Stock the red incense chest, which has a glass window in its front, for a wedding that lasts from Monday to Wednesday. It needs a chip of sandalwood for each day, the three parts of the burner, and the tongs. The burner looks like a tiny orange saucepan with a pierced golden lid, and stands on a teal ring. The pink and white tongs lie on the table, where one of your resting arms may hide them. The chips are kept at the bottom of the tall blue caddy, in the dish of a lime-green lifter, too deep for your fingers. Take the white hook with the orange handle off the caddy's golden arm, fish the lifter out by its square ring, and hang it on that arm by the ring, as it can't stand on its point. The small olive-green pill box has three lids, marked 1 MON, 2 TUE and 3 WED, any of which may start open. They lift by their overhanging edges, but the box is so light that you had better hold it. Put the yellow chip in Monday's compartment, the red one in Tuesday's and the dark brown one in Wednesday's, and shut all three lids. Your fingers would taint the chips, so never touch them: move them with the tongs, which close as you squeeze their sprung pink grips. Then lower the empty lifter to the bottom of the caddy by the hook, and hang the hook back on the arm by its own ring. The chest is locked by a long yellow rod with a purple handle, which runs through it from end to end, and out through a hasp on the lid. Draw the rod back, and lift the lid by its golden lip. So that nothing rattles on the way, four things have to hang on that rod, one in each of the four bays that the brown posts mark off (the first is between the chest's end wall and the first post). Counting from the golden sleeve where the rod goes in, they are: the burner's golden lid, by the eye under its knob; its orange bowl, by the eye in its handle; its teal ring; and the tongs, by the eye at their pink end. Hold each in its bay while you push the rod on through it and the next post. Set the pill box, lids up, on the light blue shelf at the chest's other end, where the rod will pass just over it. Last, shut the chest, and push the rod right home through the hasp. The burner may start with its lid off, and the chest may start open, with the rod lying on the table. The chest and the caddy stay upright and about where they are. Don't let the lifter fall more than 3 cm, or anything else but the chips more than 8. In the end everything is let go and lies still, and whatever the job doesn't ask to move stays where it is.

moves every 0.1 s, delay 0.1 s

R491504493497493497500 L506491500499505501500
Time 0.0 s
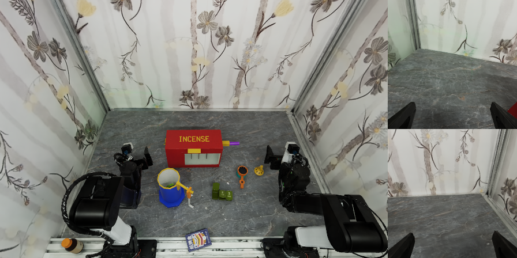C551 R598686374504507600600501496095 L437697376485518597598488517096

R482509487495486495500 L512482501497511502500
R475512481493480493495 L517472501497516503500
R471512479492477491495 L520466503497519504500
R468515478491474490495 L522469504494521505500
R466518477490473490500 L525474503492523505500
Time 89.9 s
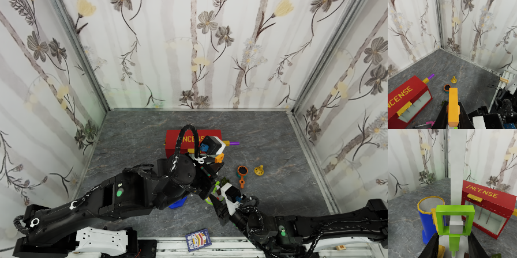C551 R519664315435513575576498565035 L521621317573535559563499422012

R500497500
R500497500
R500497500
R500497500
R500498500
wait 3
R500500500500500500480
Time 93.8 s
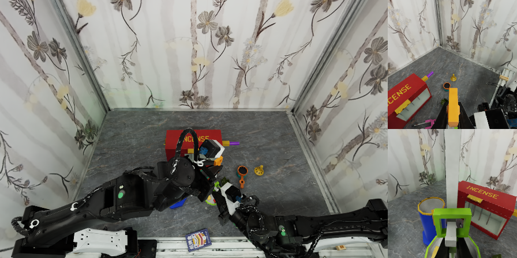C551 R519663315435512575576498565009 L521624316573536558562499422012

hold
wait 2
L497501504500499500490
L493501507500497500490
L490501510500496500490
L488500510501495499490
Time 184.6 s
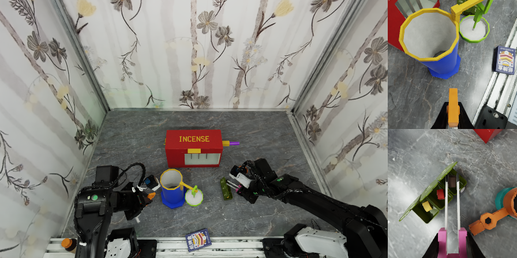C551 R554714335462589527561502579029 L465684313553579531549501413012

R502504502
R502501503
R502500503
R503500503
R503500503
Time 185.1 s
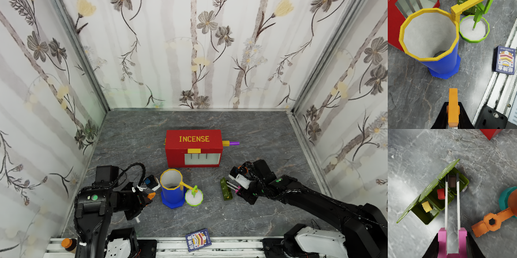C551 R554716335462589527561502579029 L465684313553579531549501413012

R503500503
R502500502
hold
hold
hold
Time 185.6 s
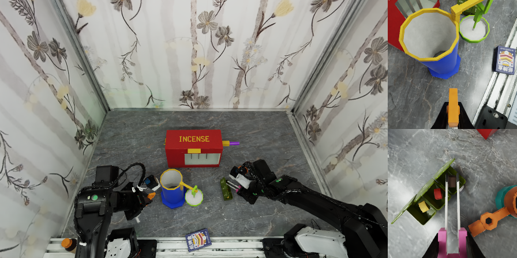C551 R555716335464589528562500579029 L465684313553579531549501413012

hold
hold
R500499500500500500505
R500500500500500500505
hold
hold
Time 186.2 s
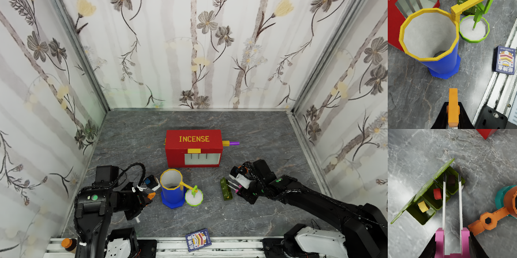C551 R555716335464589528562500579034 L465684313553579531549501413012

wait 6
R506497494497498499500
R512495489494497497500
R518482496497499497500
R520467506501502499500
R499449515510500503500
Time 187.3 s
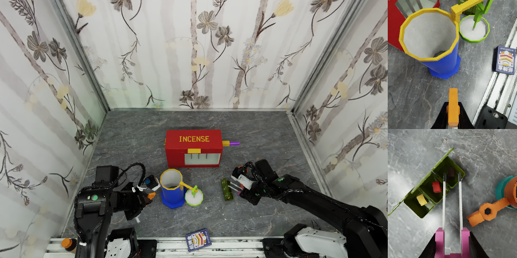C551 R559715334467591526562501578034 L465684313553579531549501413012

R478439519516497507500
R462451512514493508500
R457465506509492509500
R456477504506493509500
R467482506505496508500
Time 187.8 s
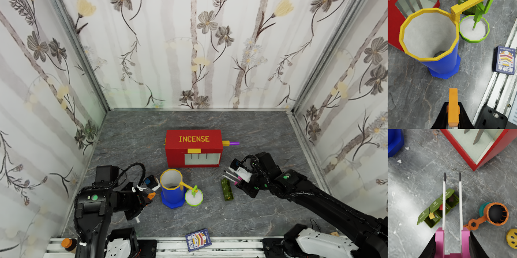C551 R550700338458584535557494582034 L465684313553579531549501413012

R463482510505495510500
R458481513506495512500
R448481514506492514500
R456481511506493513500
R457486514505494512500
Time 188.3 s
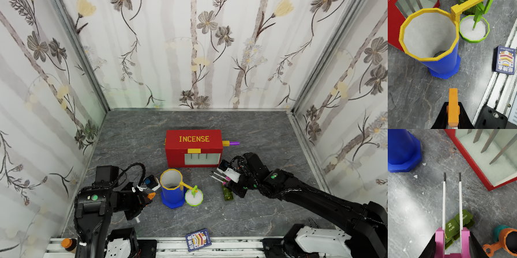C551 R537701338451581532550496586034 L465684313553579531549501413012

R456492516505493510500
R452499517504492508500
R451503518503492507500
R452503520504492507500
R452503522505492507500
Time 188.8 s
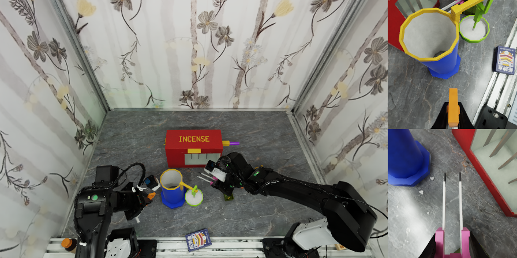C551 R524707341446580527544499590034 L465684313553579531549501413012

R453506522504492507500
R455508520504492506500
R459507519504493506500
R468500514504494506500
R475499511504495506500
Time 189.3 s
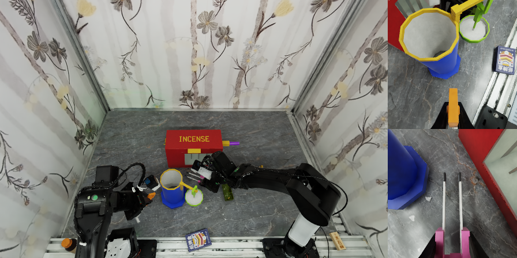C551 R512717347445580523538499592034 L465684313553579531549501413012

R480500509504496506500
R482498507504496506500
R486500505503496505500
R488500503502496504500
R490502502502497504500
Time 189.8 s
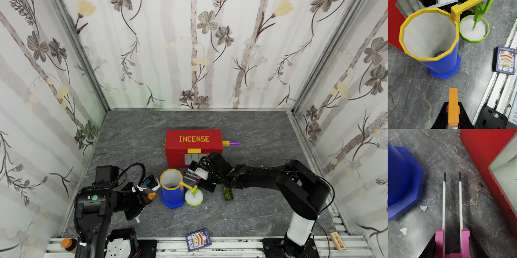C551 R509721349443579524537499593034 L465684313553579531549501413012

R492505501501497503500
R493504500501497502500
R495505498500497502500
R496507497500497501500
R497508496500497501500
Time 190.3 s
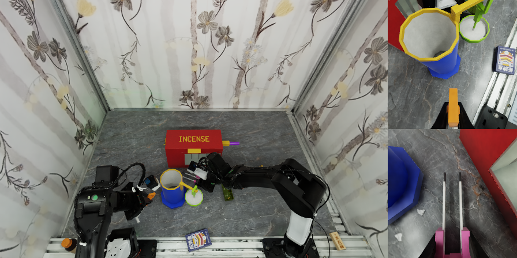C551 R508723350442578524537498593034 L465684313553579531549501413012

R497507496500497501500
R496504497500497501500
R495501498500497502500
R495501498500497501500
R496501498500497501500
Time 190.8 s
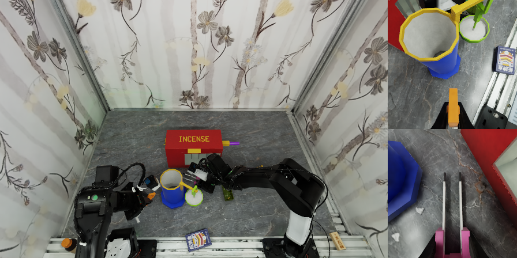C551 R508724349442578524537499593034 L465684313553579531549501413012

R496501498500497501500
R496501498
R497501498
R498501499
hold
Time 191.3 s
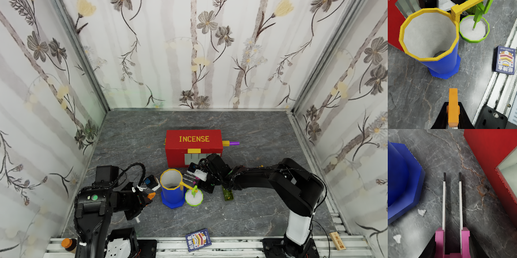C551 R507724349441577523535499594034 L465684313553579531549501413012

R500501499499500500517
R500501499499500500517
R501501499499500499509
hold
hold
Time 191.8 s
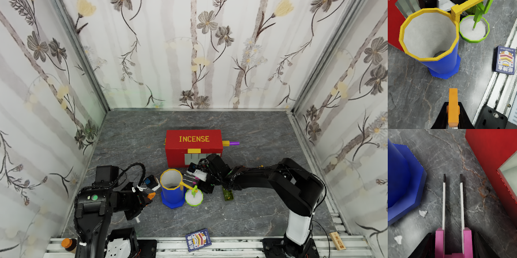C551 R507724349440577523534499594050 L465684313553579531549501413012

hold
hold
hold
hold
hold
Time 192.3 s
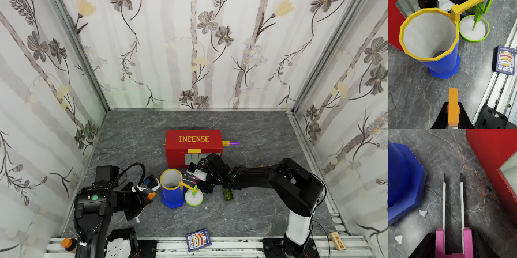C551 R507724349441577522534499594050 L465684313553579531549501413012

R499486499501498501507
R497471497502494502507
R509465492504491503500
R520460488506489505500
R526460488507490507500
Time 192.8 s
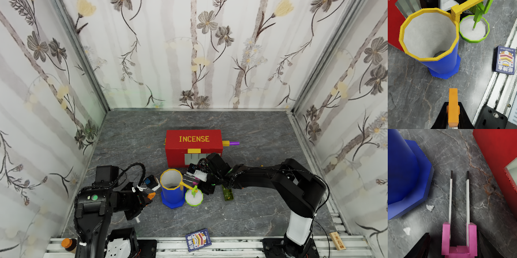C551 R508721346441579518529499596057 L465684313553579531549501413012

R535469488505491506500
R539475489503492504500
R541477488502493502500
R529481489502494502500
R521475490501492501500
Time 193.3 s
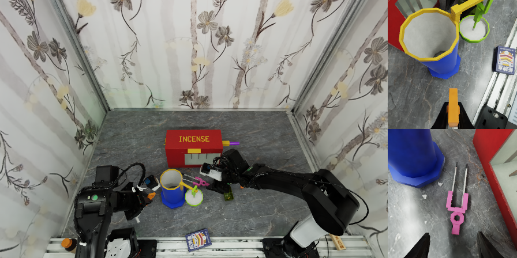C551 R521711343436576516521497598057 L465684313553579531549501413012

R517470490499490499500
R515464492499486498500
R511455498502484500500
R513470494503480499500
R518490488502478497500
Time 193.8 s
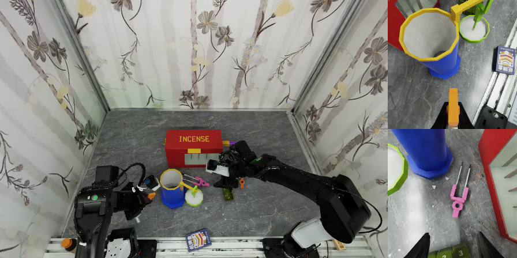C551 R526701342438578507507497600057 L465684313553579531549501413012

R518505485500482496500
R514510487498486497500
R509509491498491499500
R506506494499494500500
R505504497499496501500
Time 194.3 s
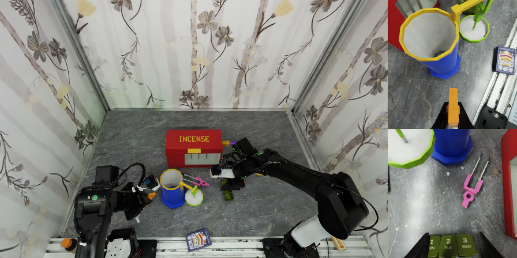C551 R532703338442582495489498599057 L465684313553579531549501413012

R505505496499497501500
R506507496498497500500
R506507495497498500500
R506507495497498500500
R505504496
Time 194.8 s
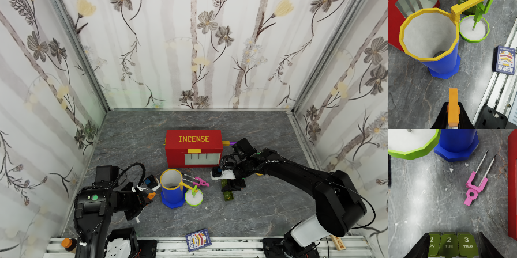C551 R533705338444582493485498599057 L465684313553579531549501413012

R504502496
R503501497
R503501497
R503501497
R502501497
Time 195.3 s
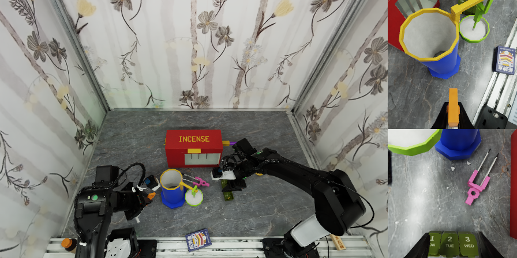C551 R533705338444582492484499599057 L465684313553579531549501413012

R502501497
R501501497
hold
hold
hold
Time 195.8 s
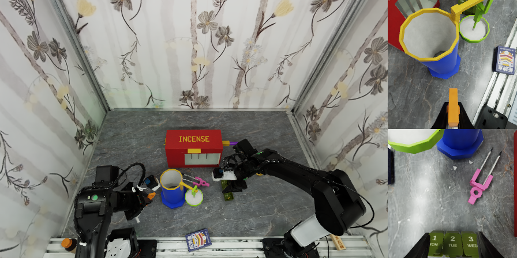C551 R534706337443582490484501599057 L465684313553579531549501413012

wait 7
R499503503502501501500
R499507504503501502500
R501511502502501502500
R502513501501502501500
R501508502
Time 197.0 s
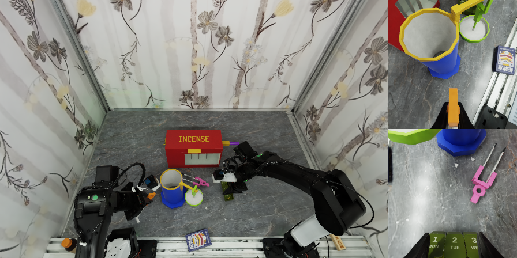C551 R535709336443582490484501599057 L465684313553579531549501413012

R499503503
R503502505502500502500
R508504505
R513507505
R513508505502498501500
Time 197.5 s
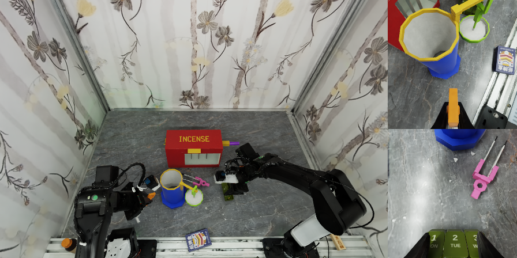C551 R537712337443581491486500599057 L465684313553579531549501413012

R512509505503498501500
R511510505502498501500
R507509503
R505509503
R503511501
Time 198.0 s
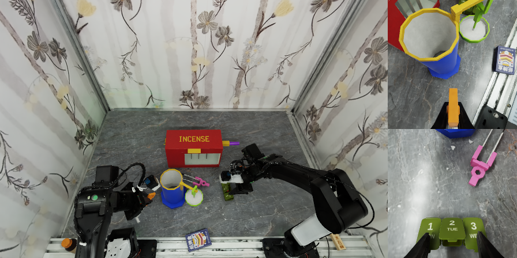C551 R542714338442581493486498599057 L465684313553579531549501413012

R504514500
R503513500
R503513500499500499500
R502512499
R503514498498500499500
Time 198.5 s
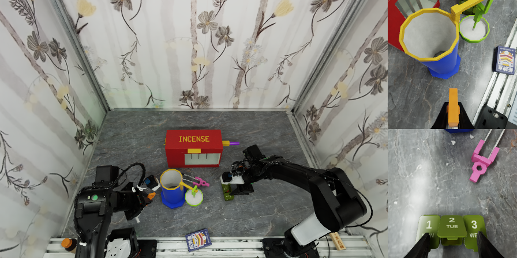C551 R543716338442581493485497599057 L465684313553579531549501413012

R503512499497500499500
R502510500
R501508500
R500506499
R500506499
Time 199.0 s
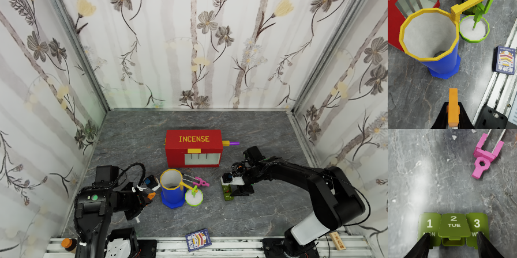C551 R544718338442581493485498599057 L465684313553579531549501413012

R500506499
R501506500
R501505500
R502505500
R503505500500500497500
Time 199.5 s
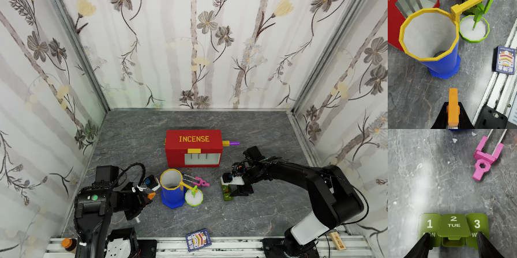C551 R543718338440579491485500599057 L465684313553579531549501413012

R503505501501501497500
R503504501501501497500
R503504501501501497500
R504504501500501497500
R499494498498502496500
R494483493496502495500
R486471494497502496500
R480461495498501499500
R477454496501501503500
R476450496504501506500
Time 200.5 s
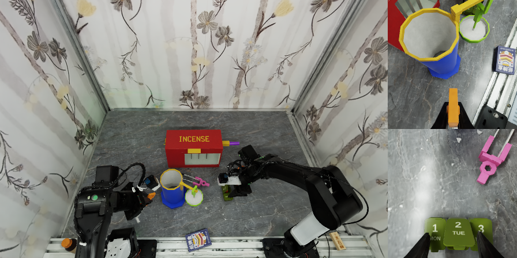C551 R541716336447584489485503599057 L465684313553579531549501413012

R483459486504501507500
R489468479504500507500
R493482482502500507500
R495496485500500506500
R495504491499501505500
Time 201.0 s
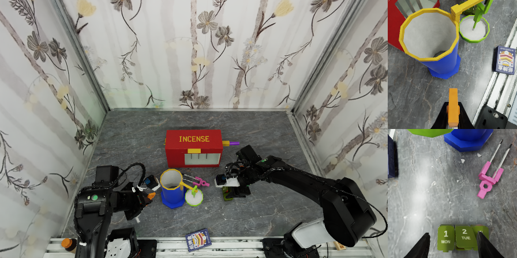C551 R538709332445584493484498599057 L465684313553579531549501413012

R495507493498500505500
R493500496499500505500
R492495498499500505500
R497493500501499506500
R503495500502497507500
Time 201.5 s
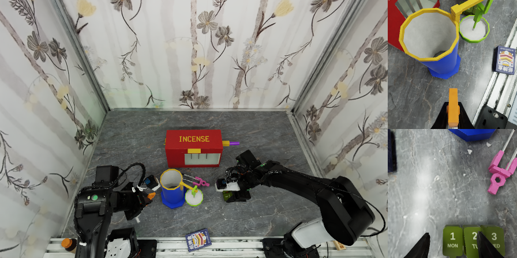C551 R539714330447584492485500599057 L465684313553579531549501413012

R507499501501498507500
R508499503501498507500
R502495502501498508500
R499495500501497508500
R497496499501497508500
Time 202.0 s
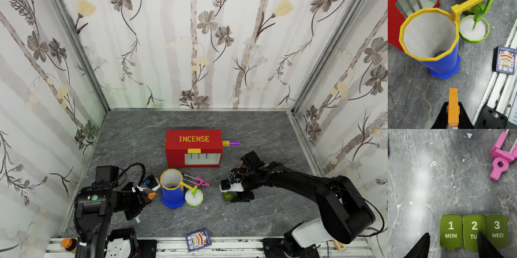C551 R544718331447585493485499599057 L465684313553579531549501413012

R497497499500498508500
R495495499499498508500
R495496497498499507500
R497499496497499506500
R498502494497500504500
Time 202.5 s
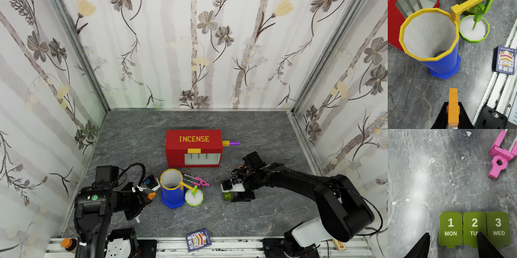C551 R544719332445583494484496599057 L465684313553579531549501413012

R500504492496500503500
R501504491496500502500
R502504491495500501500
R502504490494500501500
R502503490494500500500
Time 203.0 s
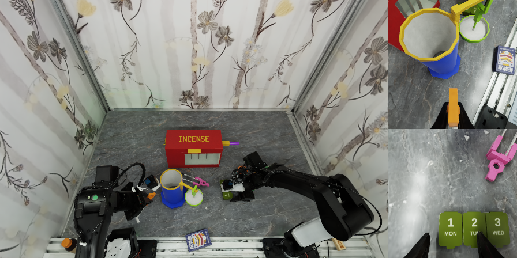C551 R544719333442581495483494598057 L465684313553579531549501413012

R503503490494501500500
R503503490494501500500
R503503490494501500500
R503503490495501500500
R503503491495501499500
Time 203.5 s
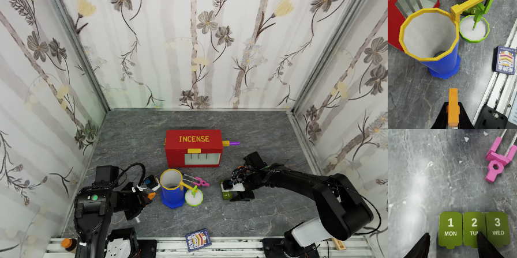C551 R544719333441581495483494598057 L465684313553579531549501413012

R503503491496501499500
R503503491496501499500
R503503491495501499500
R503503492496501498500
R504503492496501498500
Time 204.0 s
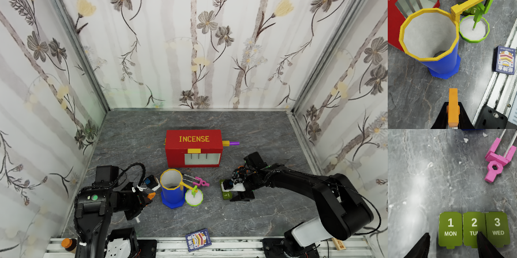C551 R544719333440580495484495599057 L465684313553579531549501413012

R504503492496501498500
R504503492496501498500
R503503492496501498500
R498485497498502503500
R492467502499503508500
R491464502501506514500
R488462504505507521500
R485464507509509527500
R483466509510509530500
R478462515513508532494
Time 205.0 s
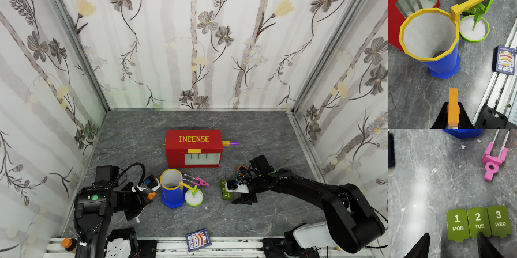C551 R545717329433575498494497600057 L465684313553579531549501413012

R475455521516508534494
R474451522517507532495
R475449521517507531500
R475447521517506529500
R475446520517506527500
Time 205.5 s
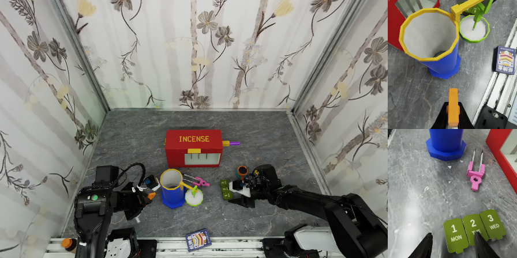C551 R542715330419556514512493599050 L465684313553579531549501413012

R473441521518508526500
R472438521518509526500
R472440519515513524493
R472442517513516523493
R472447507510517521488
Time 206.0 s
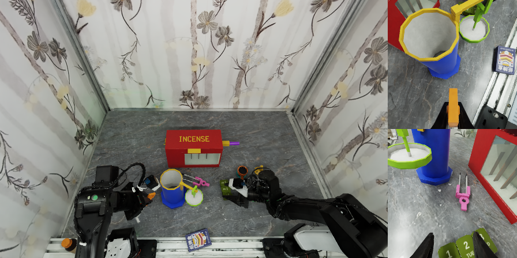C551 R535708332412540527526490596046 L465684313553579531549501413012

R473449500508517520491
R476448495507517519495
R478444494508518519500
R480441493508519520500
R482444492506519520500
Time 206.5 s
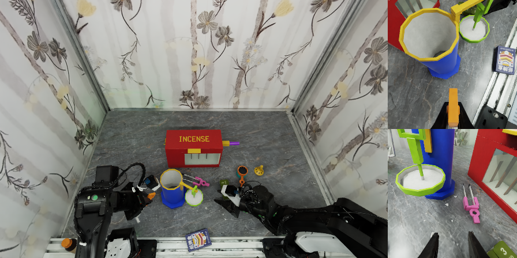C551 R526704324415534539539492592035 L465684313553579531549501413012

R482446490504515521500
R483447489503512521500
R483446491503509521500
R479447495503506521500
R475447500503504521500
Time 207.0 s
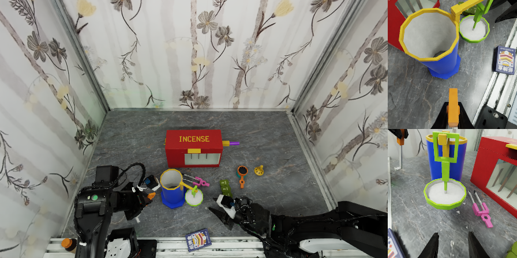C551 R521701315417530548548493587035 L465684313553579531549501413012

R472447501503502520500
R472445500503501521500
R474445502504500521500
R476448505503501520500
R477451506503501519500
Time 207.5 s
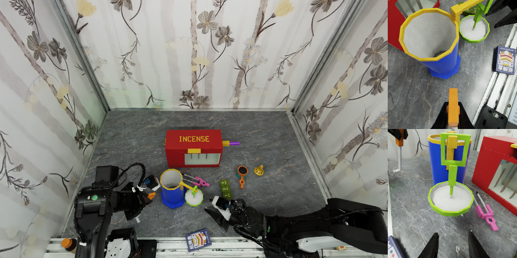C551 R517701314419531550550493586035 L465684313553579531549501413012

R477451507503501519500
R477451508504500519500
R478451508504500519500
R479449505504499520500
R481448504504499520500
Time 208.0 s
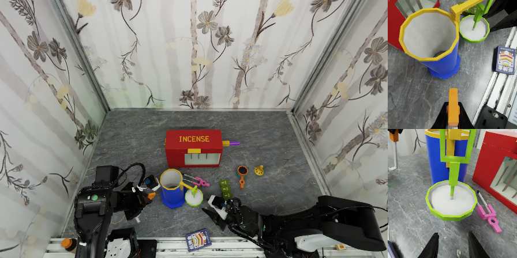C551 R515703315420533550551493586035 L465684313553579531549501413012

R482447503504499521500
R482448503504499520500
R482448503504499520500
R482449503504499520500
R484453502504499518500
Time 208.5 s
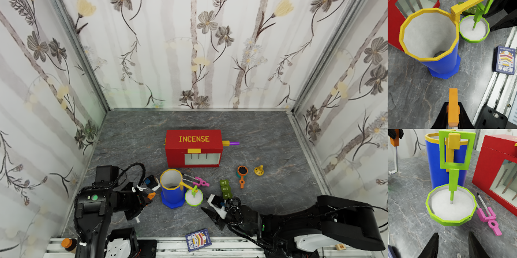C551 R514700316419530551551494586035 L465684313553579531549501413012

R490463501503499515500
R495474500502499510500
R498484499501499507500
R498492499501500503500
R499498500
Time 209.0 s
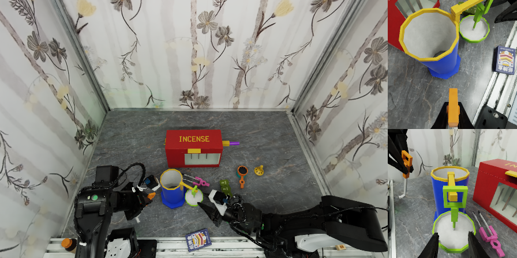C551 R510690317416517551552499586035 L465684313553579531549501413012

hold
R500502500
R500503499
R500503499
R500503500
R501503501
R501503501
R500503500
R500503500
R495502503500500500500
R490501507
R490501505
